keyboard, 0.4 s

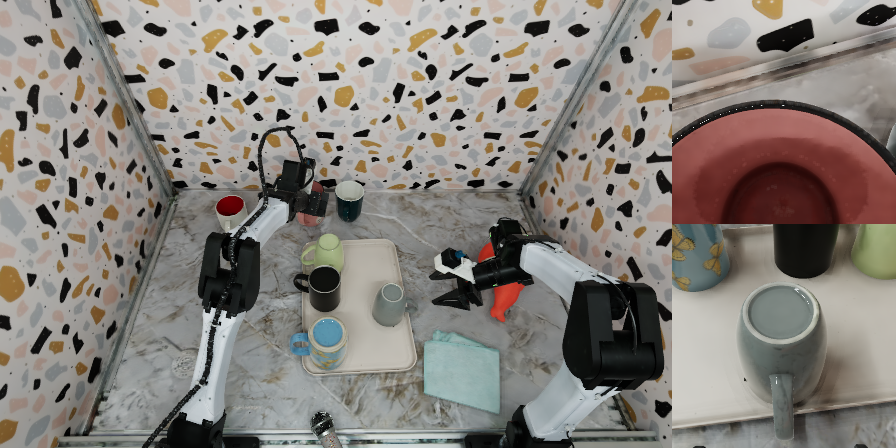R 238 749 435, -81 58 5, 6 0 100, 62. L -71 794 756, 21 68 70, 96 1 -29, 94. Camera 882, 1 77 64, 100 -1 0

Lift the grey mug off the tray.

R> a14 f40 w1 L> r1
